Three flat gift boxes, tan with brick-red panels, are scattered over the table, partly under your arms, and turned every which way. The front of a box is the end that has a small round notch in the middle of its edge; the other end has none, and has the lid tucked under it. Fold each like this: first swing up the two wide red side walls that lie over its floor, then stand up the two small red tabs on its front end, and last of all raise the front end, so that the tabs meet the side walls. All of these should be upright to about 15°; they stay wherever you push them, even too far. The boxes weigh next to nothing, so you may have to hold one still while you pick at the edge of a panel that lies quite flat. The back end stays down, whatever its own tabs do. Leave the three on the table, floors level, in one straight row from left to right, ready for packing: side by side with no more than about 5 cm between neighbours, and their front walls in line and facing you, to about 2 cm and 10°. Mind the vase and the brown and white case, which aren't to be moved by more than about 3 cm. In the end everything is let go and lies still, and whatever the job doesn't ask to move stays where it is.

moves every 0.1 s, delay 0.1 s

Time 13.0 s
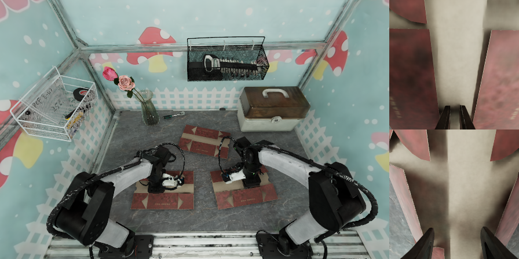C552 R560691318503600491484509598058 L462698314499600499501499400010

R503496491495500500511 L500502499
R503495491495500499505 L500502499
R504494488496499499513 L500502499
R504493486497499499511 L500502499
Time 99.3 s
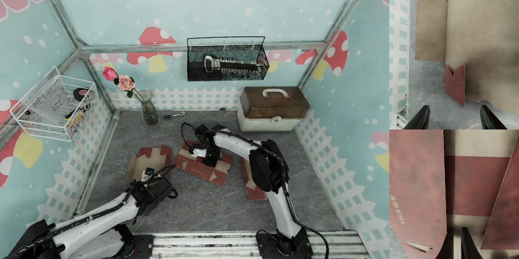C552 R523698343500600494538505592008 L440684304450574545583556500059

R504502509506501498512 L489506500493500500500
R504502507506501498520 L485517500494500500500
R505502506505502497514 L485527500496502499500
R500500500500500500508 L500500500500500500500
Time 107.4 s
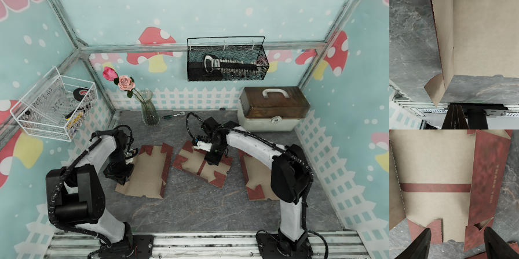C552 R524684345491599512541493591063 L424680313491595470599507490001

R500492515522501496500 L532481511508499497509
R500489519523502496500 L536484512509498496512
R500491520524502496500 L538486516511496496512
R501493516521502496500 L535488517511496496506
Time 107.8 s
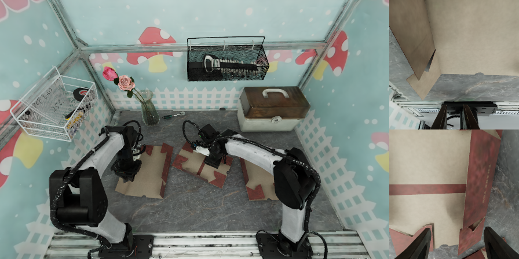C552 R525685347497596529538474589063 L433676315490596474599506487020

R501493515522501495500 L538490520512496495512
R501491517523501495500 L539491524514496495512
R501489516522501496500 L536491525514496495507
R501497518517501498500 L539493526514497494500
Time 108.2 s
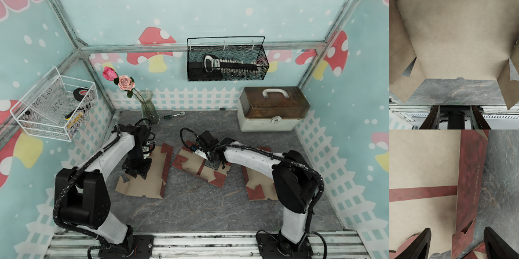C552 R526688349504590544535457583063 L445676318492598480599506488035

R502505521512501500500 L541495527514496494500
R503508519508501501500 L537496526513496494500
R503513517505500501500 L540499527512496494500
R506519516503501500500 L541502527512496494500
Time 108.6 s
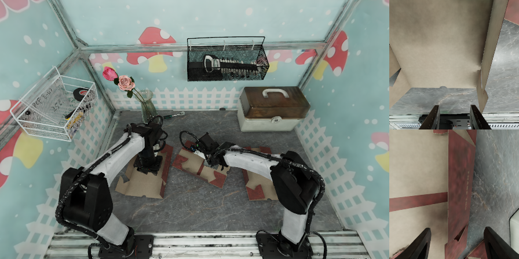C552 R525688353504585553534449579063 L456675322495599489599504488035

R507521512 L538503526511497495500
R505516507 L527500521509497495500
R502510504 L515497519508497495500
R501505505 L508495516506497496500
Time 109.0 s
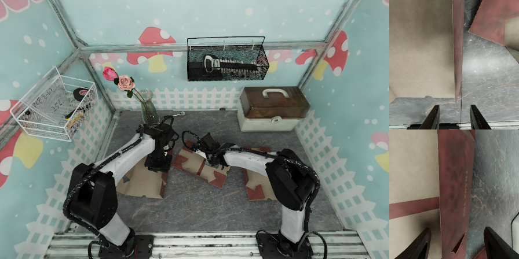C552 R527692356504584554535448578063 L465678325496600494599503489035

R503504506 L506495514505498496500
R504500506 L505495513505498497500
R503496506 L505495513505499497500
R503493507497500501484 L504496511504499497500
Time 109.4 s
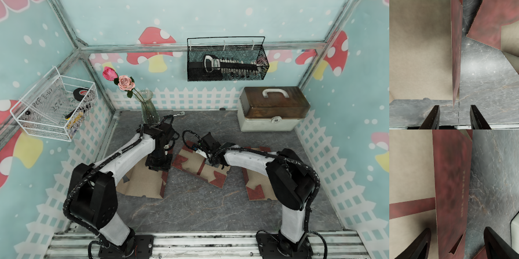C552 R528692356505584554535448578063 L466677327498600497600502490035

R502491508494500503484 L503497507502499498500
R503491510488500506480 L501499503
R504495509482500508488
R505501506478499509486
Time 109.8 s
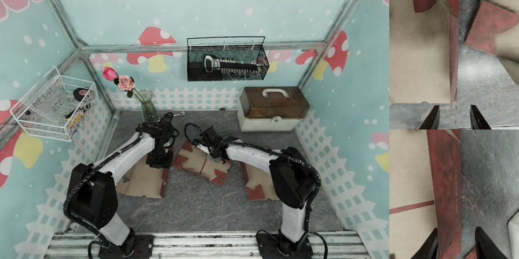C552 R528687361500587549539455580036 L467676329500600500600500491035

R505506501476498508491
R504510494479497506495
R502510491480497506495
R501510491481497506495
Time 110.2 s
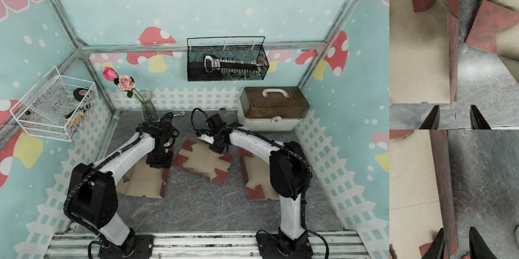C552 R530686365494594533542472586026 L467676329500600499600500491035

R501508496481497507500
R501507496486498505500
R502507494483498506500
R501508492479498508500
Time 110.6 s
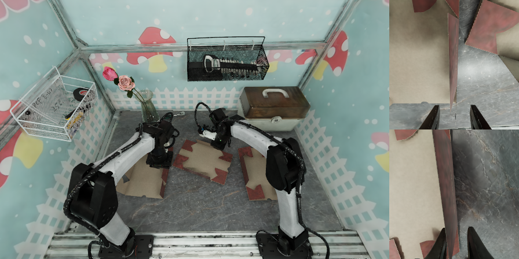C552 R531686366488597523543484589023 L467676329500600499600500491035

R499507493482498507491
R501508491487499504491
R501508485490498502500
R499506488493498501500
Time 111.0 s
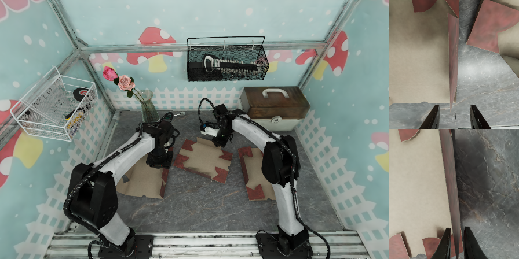C552 R532686367483598511544497590015 L467676329500600499600500491035

R498505492495498501500
R497505493496499501500
R498505496497499501500
R499504497
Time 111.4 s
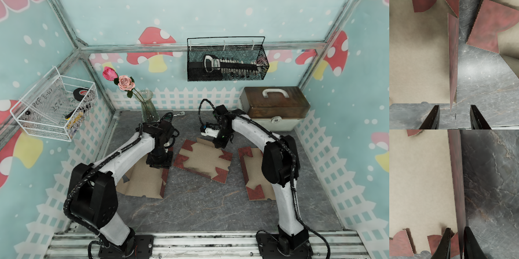C552 R532687365482598508543501590015 L467676329500600499600500491035

R499503498499500500485
R499501499500500500485
R500501498499500500495
R501502498
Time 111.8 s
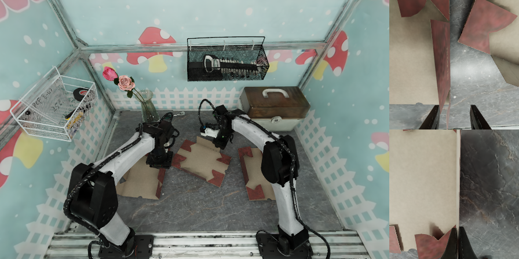C552 R531687365482598507543501590001 L467676329500600499600500491035

R501502498
R501502499
R500502499
R500502499
R501502499
R500502499
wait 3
R503495499500501500500 L494501503509501501505
R505489498 L488502505517501502505
R512490489500509500500 L488515505516501502500
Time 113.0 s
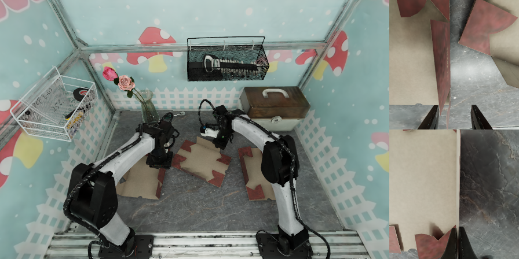C552 R531687365482598507543502590001 L466679328499600501600501491039

R519490480500516500500 L493521509514501501500
R522491471499523500500 L498525514511501500500
R520491471500526499500 L500527513508501500500
R516491476502528499500 L500517512507501500500
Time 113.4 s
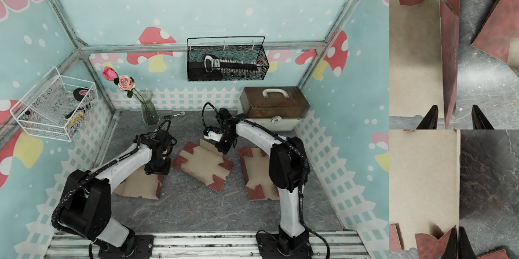C552 R535687358482598507553504585001 L464685327498600508600503492039

R514491477503528499500 L500509510505501500500
R510491477503528499500 L500503508505501500500
R507491476503528499500 L499501506504501501500
R505491476503529499499 L503501503503502501500
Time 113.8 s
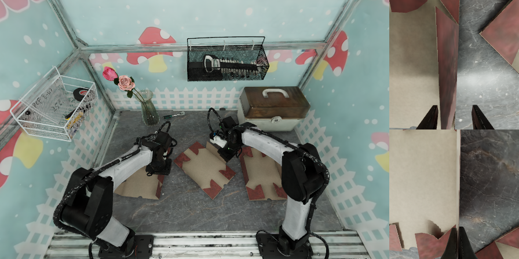C552 R539687348485598511572503569001 L464688329499599511600502492039

R504491475503529499500 L506501502
R502490475503530499500 L506500501
R501491474502530499500 L504500500
R500491475503530500499 L502500501501500501478
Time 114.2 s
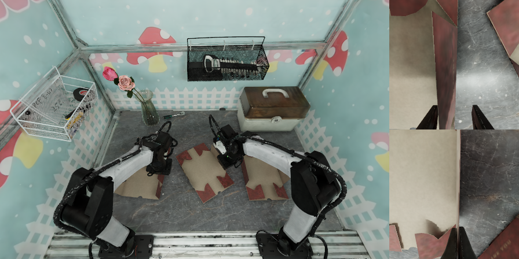C552 R539687339490598514587502549001 L464688329499599512600502491039

R500491474503530500499 L501500501501500501478
R499491474503530500499 L502500501501500501488
R497491475503530500499 L502500502
R497491480503527500500 L502500502501500500482
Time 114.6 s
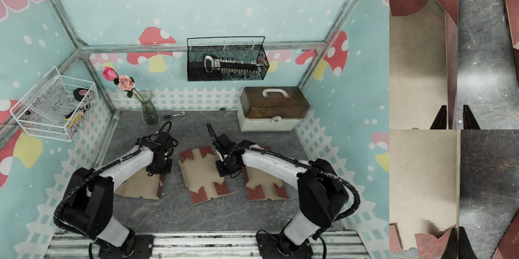C552 R537687329495599516597501526001 L465688329498599512600503491018

R499491483503524500500 L501500502501500500482
R502491491503518500500 L501499501501500500495
R504492496503512500500
R505494500503508500500 L500500500500500500521
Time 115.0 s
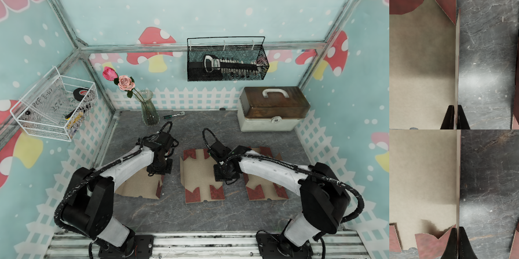C552 R535687324498599517600501507001 L465688329498599513600503491002

R505495501503505500500 L500499501500500500520
R504497501503503500500 L500498501500500500515
R504499501503502499500 L500497500
R504499502503502499500 L500481501
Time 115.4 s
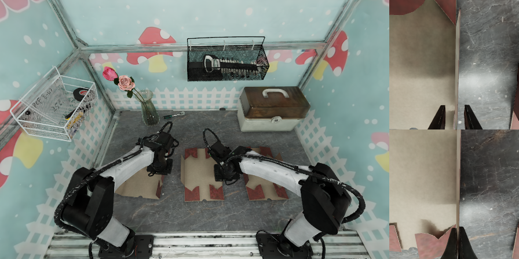C552 R535687323498598517600501504001 L465688329498599513600504491021

R504499502503502499500 L501466501
R504499501502502499500 L501468501
R504499501502502499522 L499467498
R504499501502502499522 L497467492
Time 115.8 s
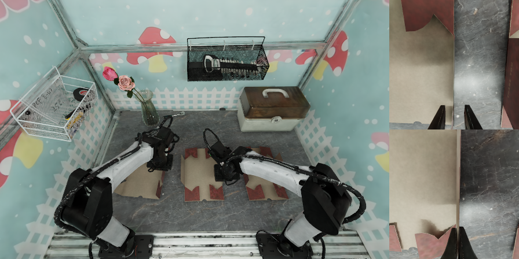C552 R536688323498598517600501503007 L466681332498599514600503491021

R503496502503502499515 L497472493
R500491506504501500500 L497479494
R499475507504501500500 L497488493
R499460507504501501500 L497491494
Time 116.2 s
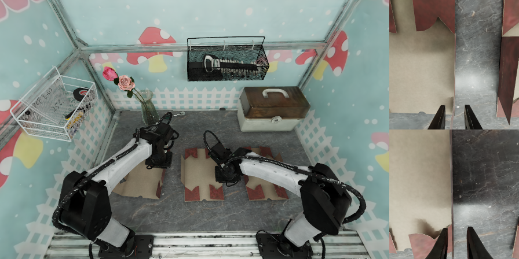C552 R537689322500599516600500502022 L466676331498599513600504491021

R498460508504500501500 L498491497
R498458507505500502500 L514491497501498499506
R502459504504500501500 L529492498502496498506
R502464503504500500500 L530494499502496498500
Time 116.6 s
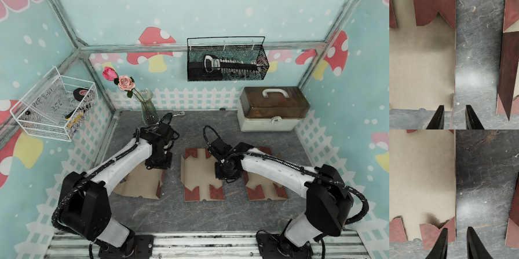C552 R536681323500599516600500502022 L469674330498599513600503492026

R515468501503500500500 L528500499500495498506
R530474497501500500500 L526506499498493499506
R541477493499500500500 L528507499498493500500
R547481489498499500492 L532506499498493499506
